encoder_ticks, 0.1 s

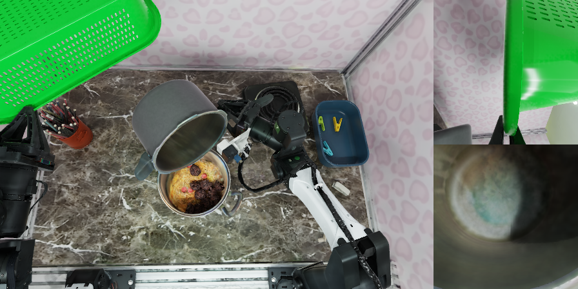R joints 17 98 68 25 -40 -87, 451 -50 284, 53 84 -10, 15 2 99, 49. L joints 0 56 73 -12 3 -89, 342 302 482, 100 -4 7, -7 0 100, 8. Camera 150 0 920, 31 -5 -95, -1 -100 5
2241,3164,2816,2334,1592,1056,49,2049,2690,2874,1917,2083,1030,8

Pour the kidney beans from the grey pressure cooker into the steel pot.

2223,3148,2860,2231,1609,1098,7,2049,2690,2874,1917,2083,1030,0
